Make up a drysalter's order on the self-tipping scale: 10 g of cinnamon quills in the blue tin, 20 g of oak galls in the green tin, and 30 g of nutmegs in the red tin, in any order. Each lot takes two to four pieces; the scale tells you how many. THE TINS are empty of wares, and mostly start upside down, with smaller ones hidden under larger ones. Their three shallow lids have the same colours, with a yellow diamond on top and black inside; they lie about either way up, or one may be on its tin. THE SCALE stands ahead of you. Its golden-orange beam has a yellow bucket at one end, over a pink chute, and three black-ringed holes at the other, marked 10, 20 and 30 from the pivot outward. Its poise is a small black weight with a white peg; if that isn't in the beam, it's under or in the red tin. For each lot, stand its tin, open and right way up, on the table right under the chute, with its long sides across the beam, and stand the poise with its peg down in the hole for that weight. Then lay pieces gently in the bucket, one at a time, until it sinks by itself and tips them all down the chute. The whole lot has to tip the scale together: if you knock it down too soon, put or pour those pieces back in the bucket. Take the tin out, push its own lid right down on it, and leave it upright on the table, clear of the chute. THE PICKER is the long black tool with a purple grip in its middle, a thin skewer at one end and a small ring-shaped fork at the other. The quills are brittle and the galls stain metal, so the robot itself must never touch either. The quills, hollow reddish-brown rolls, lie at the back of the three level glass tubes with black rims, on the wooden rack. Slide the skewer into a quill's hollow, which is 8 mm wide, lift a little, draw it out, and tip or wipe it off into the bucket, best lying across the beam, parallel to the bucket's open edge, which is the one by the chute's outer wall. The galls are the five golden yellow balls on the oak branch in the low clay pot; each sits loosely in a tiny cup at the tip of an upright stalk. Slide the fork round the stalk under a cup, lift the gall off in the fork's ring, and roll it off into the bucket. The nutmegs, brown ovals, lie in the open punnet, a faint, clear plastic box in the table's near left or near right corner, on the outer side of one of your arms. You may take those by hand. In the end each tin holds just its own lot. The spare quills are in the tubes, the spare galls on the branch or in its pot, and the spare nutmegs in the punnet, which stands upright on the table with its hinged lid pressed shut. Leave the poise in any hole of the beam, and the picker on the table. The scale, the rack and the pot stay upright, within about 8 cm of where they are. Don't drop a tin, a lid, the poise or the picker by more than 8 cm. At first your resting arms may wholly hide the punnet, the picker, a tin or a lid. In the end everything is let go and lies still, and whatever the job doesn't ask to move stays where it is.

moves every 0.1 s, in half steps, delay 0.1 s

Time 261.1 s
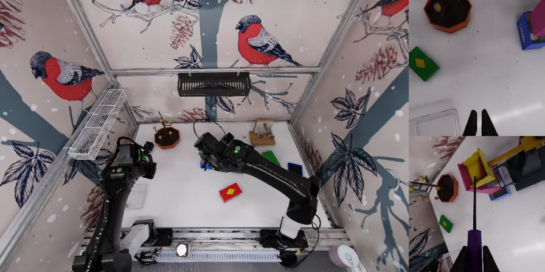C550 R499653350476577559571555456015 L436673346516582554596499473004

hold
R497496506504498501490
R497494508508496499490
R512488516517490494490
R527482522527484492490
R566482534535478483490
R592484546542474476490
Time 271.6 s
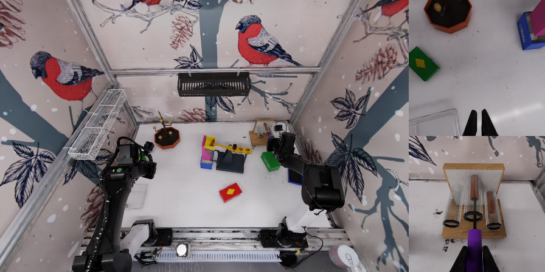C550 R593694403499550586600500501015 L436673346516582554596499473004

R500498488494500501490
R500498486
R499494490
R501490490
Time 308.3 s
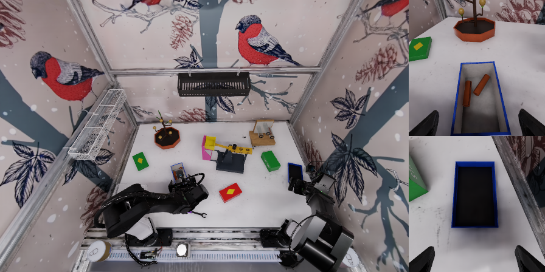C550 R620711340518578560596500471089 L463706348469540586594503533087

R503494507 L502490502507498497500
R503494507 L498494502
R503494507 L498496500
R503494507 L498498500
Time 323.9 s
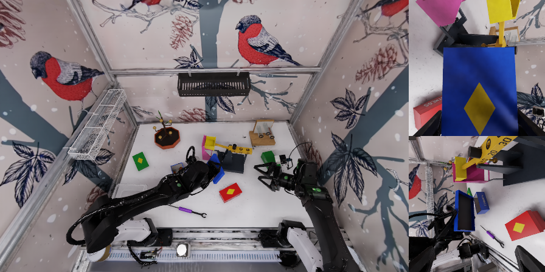C550 R555670337424543549545589493089 L504682344552561560559423526076

R573532511517486410500 L317588481493498604490
R579524512518484408500 L324576484494496598490
R581520512518482406500 L332566488496496594490
R585516512516482405500 L354560491496494582490
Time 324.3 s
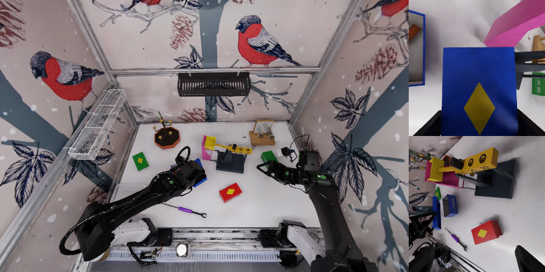C550 R565673341444566550578563506089 L482692345521577560584454529076

R586510517516482407500 L372560491497494572490
R583506516515484411500 L395560489496494558490
R578504518514484417500 L413560489495494550490
R565500514510488431500 L435548486493494535490
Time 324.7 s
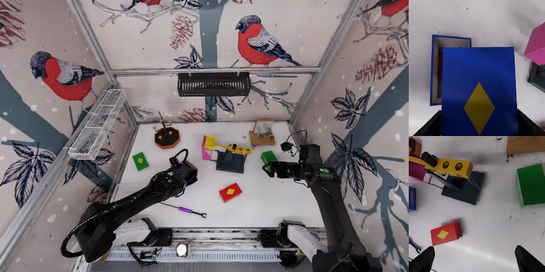C550 R575673344469579553595524519089 L469699345500581559593477530076

R553496512508490443500 L450536485494494525490
R537494509506494460500 L462522486495496518490
R525494506504498474500 L466518487498496516490
R517490507504500486500 L468514487498496516490
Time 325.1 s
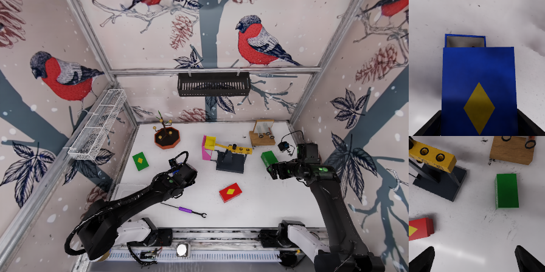C550 R580674345484583554597503525089 L466702345496581558593482531076

R509490505503502494500 L469514487498496514490
R507488505 L469514487498496514490
R507488505 L469514487498496514490
R507488505 L475512488498496512490
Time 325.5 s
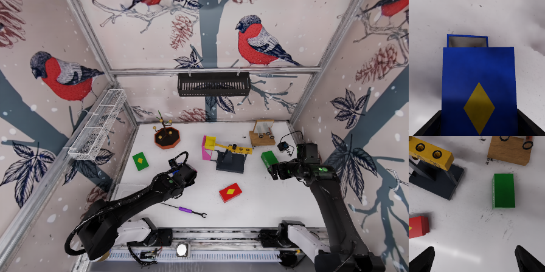C550 R581674345485583554597501526089 L465703344494582558594485531076

R507488505 L481506491499496508490
R505490505 L489500494
R506494503 L494500497
R504500501
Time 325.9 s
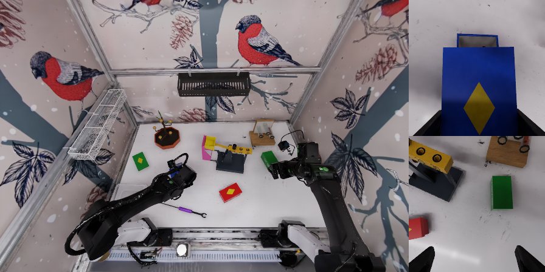C550 R581673346486582555597500525089 L462704343490581557594489533076

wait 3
L505498505500502498490
L507498509502504498490
L506500525502504498490
L504502539505506497490
L501508549505504497490
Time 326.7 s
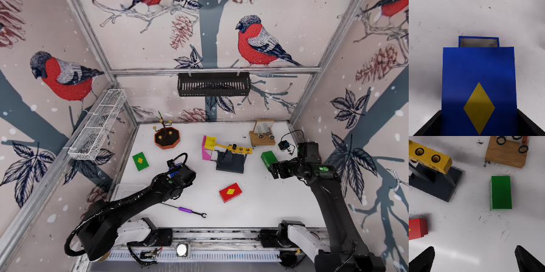C550 R581673346486582555597500525089 L461703345489581558594489534076

L503514551503506496490
L506520541501506496490
L509522534501506496490
L513522522501506496490
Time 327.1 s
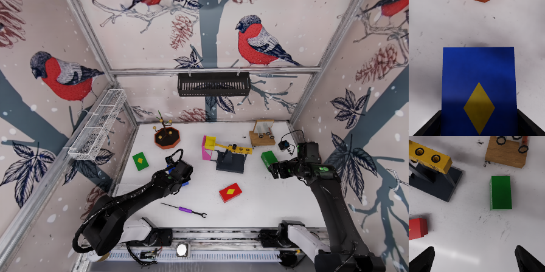C550 R581673346486582555597500525089 L459706351487580559593489535076

L512526514498506498490
L511522508496506497490
L509516505496504497490
L512510504497504495490
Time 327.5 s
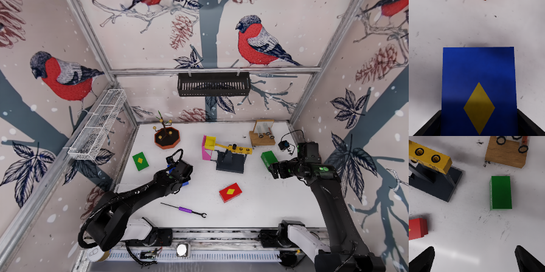C550 R581673346486582555597500525089 L458708352486580558593490535076

L512508504497504495490
L512508504497504495490
L512508504499504496490
L512508504499506496490
L512506504499504496490
L508504501
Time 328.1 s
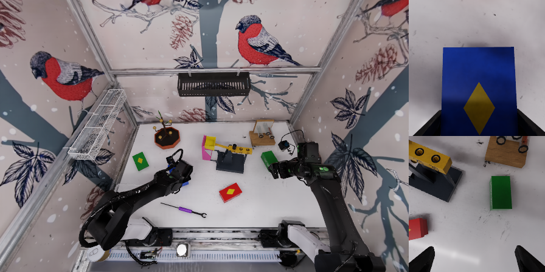C550 R581673346486582555597500525089 L459709353488581558593489534076

L504502501
hold
hold
hold
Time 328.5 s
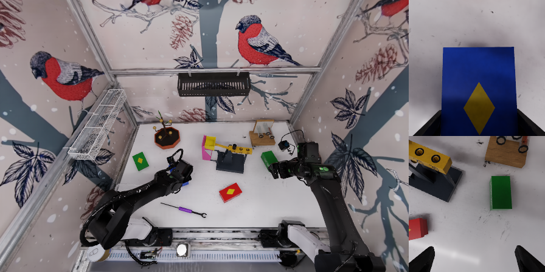C550 R581673346486582555597500525089 L460709353490581558593488533076

hold
L500498502
L501498504
L504498511
L506498517
L509496522
L511494524
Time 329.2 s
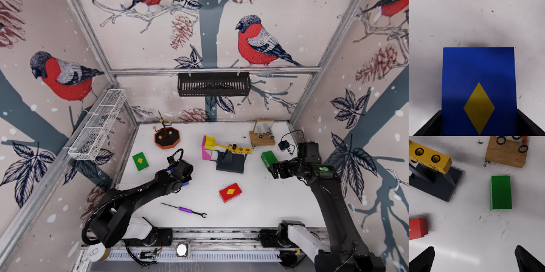C550 R581673346486582555597500525089 L460710354489581557593489534076

L509494520
L508490517
L506494513
L506498511
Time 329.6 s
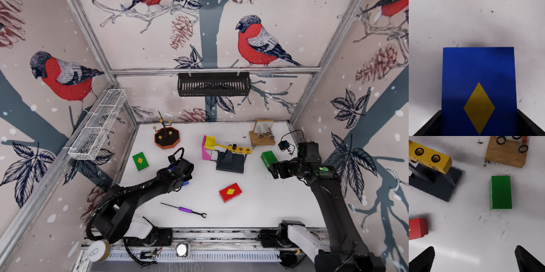C550 R581673346486582555597500525089 L460711355488582557593490534076

L505506505496502501490
L500514498489500506490
L499518496482500510490
L497522492478498511490
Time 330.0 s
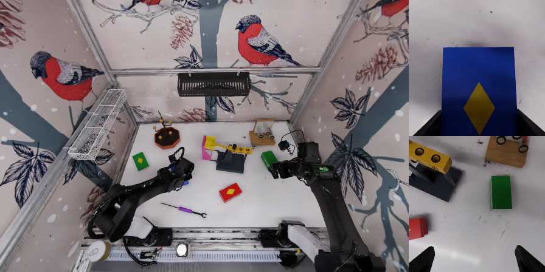C550 R581673346486582555597500525089 L461711356487583555594492533076

L499522494480498509490
L501520494483498508490
L502516498487498504490
L504514501492498501490
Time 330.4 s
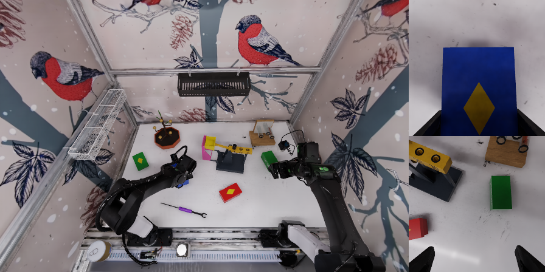C550 R581673346486582555597500525089 L461713356483585549594499534076

L504512501
L504510501
L504510501
L504510501
L504510501
L504510501
L504510501
L504510501
R502500502 L504510501496498497514
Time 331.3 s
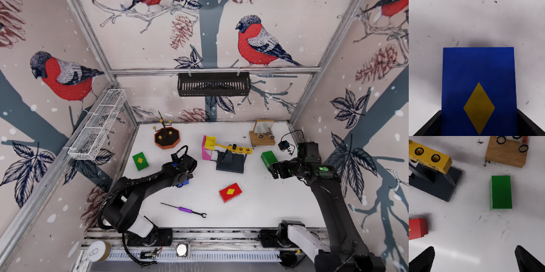C550 R581673346486582555597500525089 L461713356483586548594500534076

R503500505500500498500 L504510499496498497514
R511514520493500495500 L501510494494498499511
R519526535487500492500 L497504492496498501500
R533548563473500488493 L492482487493498503500
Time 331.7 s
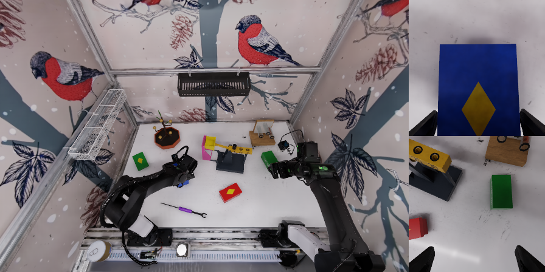C550 R581676347486585551597501525089 L461714356483587547594500534089

R544558585466500483493 L488466482491498507500
R550566598460500480500 L492442489495498503500
R552572599458498480500 L496422497
R551564592460498482500 L502430502505500497500
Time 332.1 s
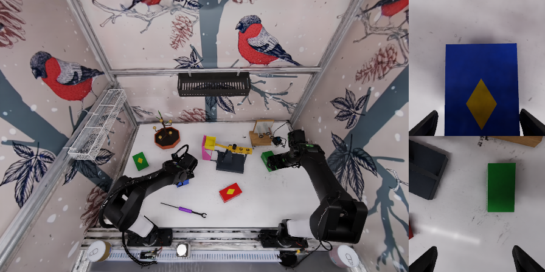C550 R587689361491595528597502524083 L461709355482588545594502534089

R548564586462498482500 L503448505507500497500
R539554568470498485500 L498474498
R533542553475498488500 L497484495
R524522532485498492500 L497484495
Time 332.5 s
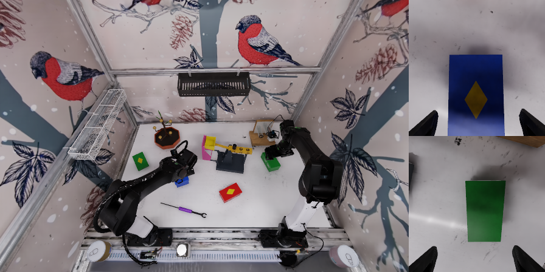C550 R592700376496599512597501524083 L461705356483587546594500534089

R517508523491498495500 L498484498
R513502506495498495500 L498484498
R512500500495498495500 L498484498
R511502496495498495500 L500486500
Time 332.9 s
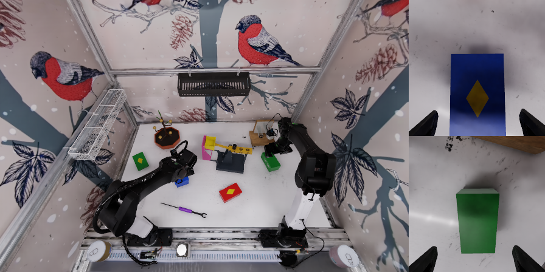C550 R593701379497599511597501524083 L461704356483587546594500534089

R510500497495498495500 L500490500
R508500497497498495500
R508500499
R508502499
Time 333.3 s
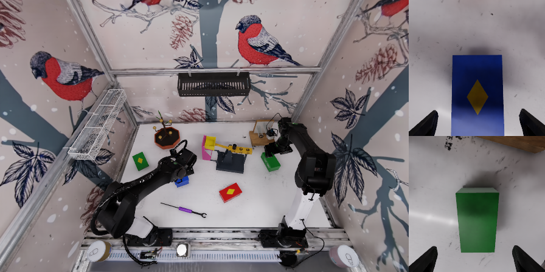C550 R593701379498599510597500524083 L461703356483587547594500534089

R506502499
R504500499
hold
hold
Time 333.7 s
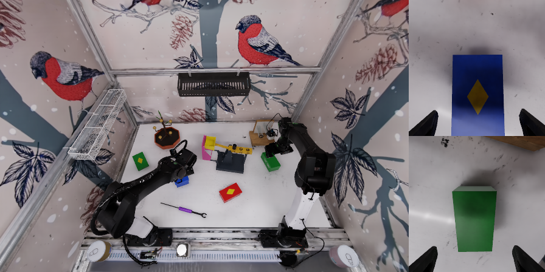C550 R594702379499600509597499524083 L461703356483587547594500534089

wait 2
R499500508504500501500
R500504514506500501500
R501526522508500499500
R502548529510500499500
R499574520506500499500
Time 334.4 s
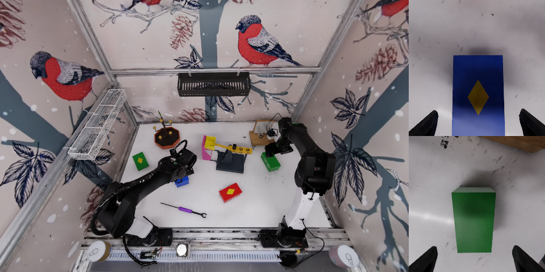C550 R594703381499599511597498525083 L461703356483587547594500534089

R497590510
R495578503498500500500
R496558501498500502500
R495534503
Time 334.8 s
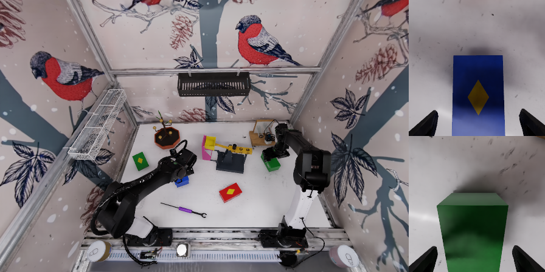C550 R594715380499600508597499525083 L461703356483587547594500534089

R495522495500500502500
R495516493
R495512495
R495510495
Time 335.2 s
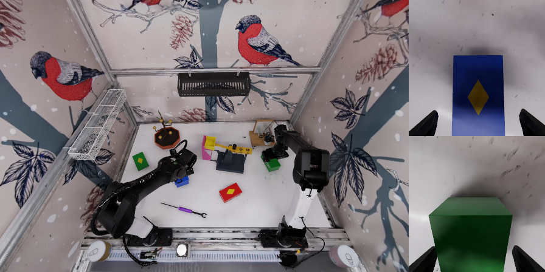C550 R594716380499600509597499525083 L461703356483587547594500534089

R495510495
R495512495
R495510495
R497510495
R498504500
hold
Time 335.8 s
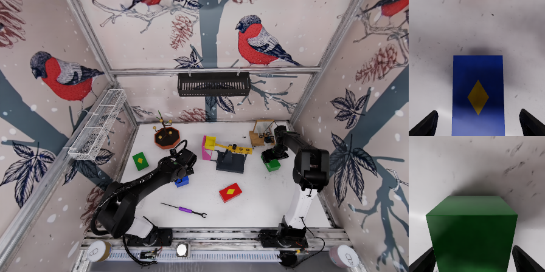C550 R594718379499600508597499525083 L461703356483587547594500534089

hold
hold
hold
hold
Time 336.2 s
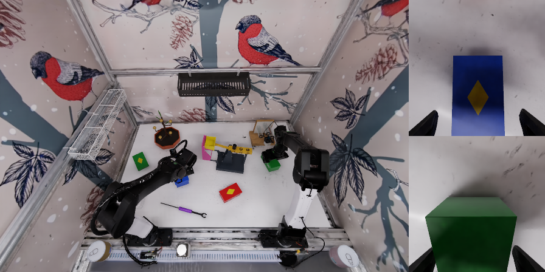C550 R594718380499600509597499525083 L461703356483587547594500534089

R498500500500500500470
R498500500500500500470
R498500500500500500484
R500500500500500500493
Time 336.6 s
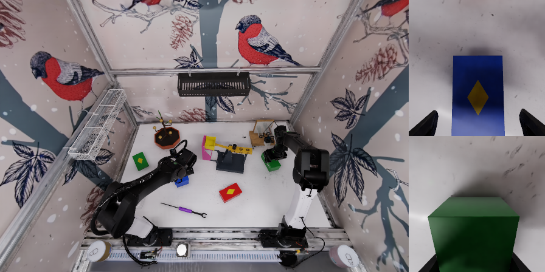C550 R594718380498600509597499525060 L461703356483587547594500534089

R500500498500500500493
R500500500500500500493
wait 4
R499498492496500499490 L502500500500498498495
R500496486494500501490 L504500501501498496495
R496474485494504501490 L512496498501498490500
R494450483494508501490 L523492493504498484500
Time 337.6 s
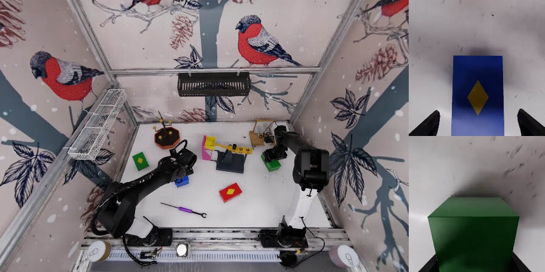C550 R594718380498600508597499525060 L461703356483586547593499535085

R472426486499518504490 L536484489508498475500
R452406497511526506490 L549480485509496465500
R424398497517528519490 L560478476511496455500
R406396494521528533490 L567480471512494447500
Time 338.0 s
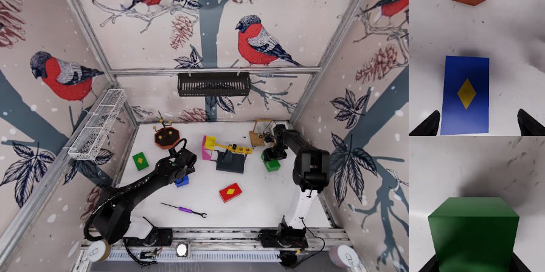C550 R589710378497600508599502516060 L466697356494584554591483537085

R415408484516524555490 L575478471513496441500
R429422473512520572490 L579474471515496438500
R447422472512516585490 L581472473516496436500
R465412475515516591490 L581470473516496436500
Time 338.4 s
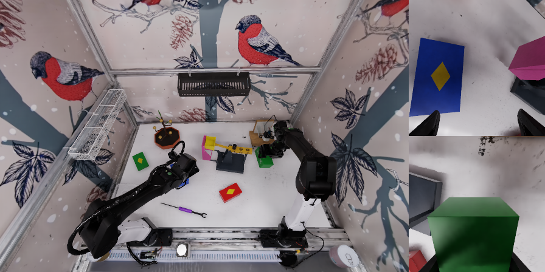C550 R579701375470594515595530506060 L476691351515576563581454536085

R469386477521518590490 L580468475517496436500
R465366477525520589490 L580464477518496434500
R446356468525522580490 L578462477518496432500
R433352460519524576490 L574456478520494432500
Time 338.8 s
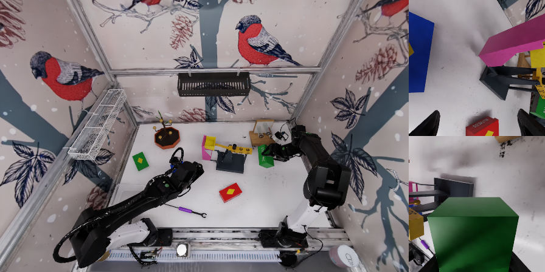C550 R578688371439574528577564497060 L487685346535562570563429532085

R410362450513520565490 L570450478520494432500
R396372448508518558490 L566446477522494432500
R384398449505514549490 L560444478522494434500
R382416452502512545490 L556444476519494436500
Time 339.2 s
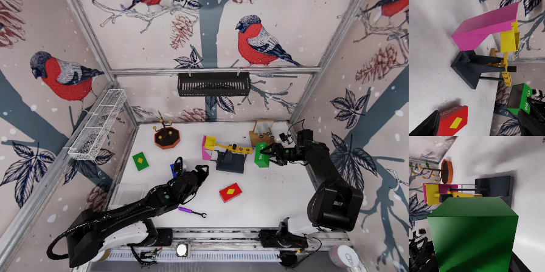C550 R564673361426556537557582491060 L497680341550542575538411524085

R390434466502510543490 L552444477517494438500
R398440479504510541490 L550446477517494440500
R406446492508506542490 L546456478514496445500
R411446499512504542490 L542460478513496449500
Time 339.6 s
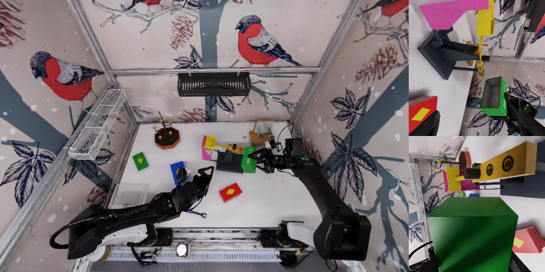C550 R546671352418544536541590484060 L506673336558521578512402518085

R422446507516504543490 L537462479511498453500
R430444510520502541490 L535466479510498457500
R441444514524500540490 L533478481507500465500
R448444513527500538490 L531490480506502473500
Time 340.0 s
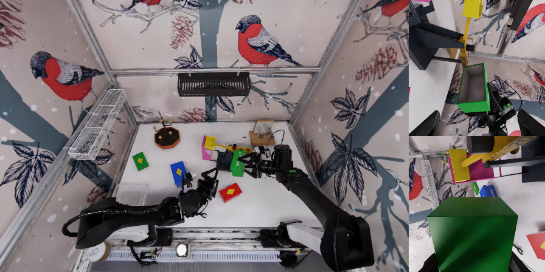C550 R535673350411530534525595481060 L512669333560506580493401513085

R458458512524500532490 L523502483505502482500
R467472507521498525490 L518510486503504490500
R481476507518500517490 L512514490
R489478506515500508490 L507520491500504502500
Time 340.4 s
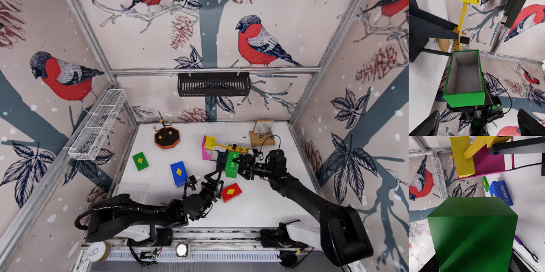C550 R529676350408521533515597480060 L515668332560501580486402512085

R493470505518500505490 L505520491499506504500
R495470505518500505490 L505520491499506504500
R495470505518500505490 L505520493499506506500
R495470505516500504490 L505520493499506506500
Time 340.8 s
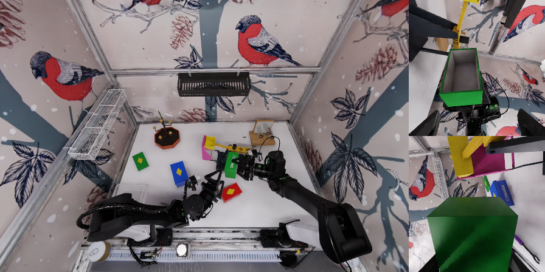C550 R529676350408520533514597481060 L515668332560500580485402512085

R495470505516500502490 L505520493501506506500
R495470503516500502490 L505520493501506506500
R495472503514500502490 L505518493501504504500
R497474506514502502490 L505510495
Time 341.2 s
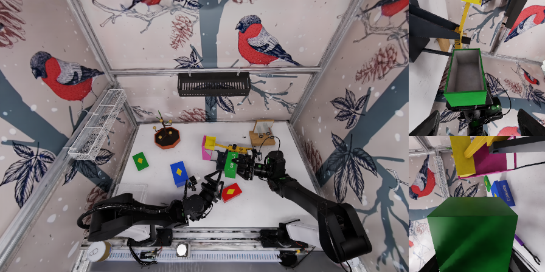C550 R529675350408519533514597482060 L515670332560502580487402512085

R499478504512502502490 L505502495
R499482504508502501490 L503498496
R500490502
R500496502
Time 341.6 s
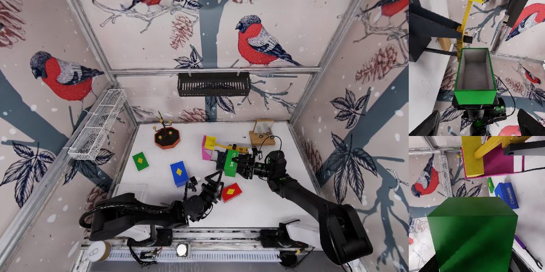C550 R529672350408517535513598487060 L515670331561501579487402511085

hold
hold
hold
hold
